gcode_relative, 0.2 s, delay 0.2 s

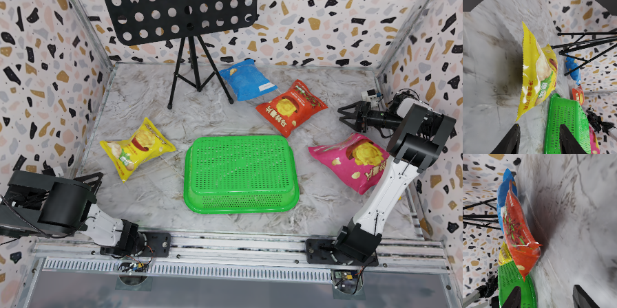R 469 -363 57, 40 83 -38, -3 -40 -91, 48. L 158 419 115, 87 -34 -36, 18 -46 87, 42. Camera -138 11 851, 48 2 -88, 4 -100 0

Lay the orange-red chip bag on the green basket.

T1 G91 G1 X-0.9 Y0.3 Z0.6 A-0.2 B0.1 C-0.1 S48.6
T2 G91 G1 X0.0 Y0.0 Z0.0 A0.0 B0.0 C0.0 S42.0
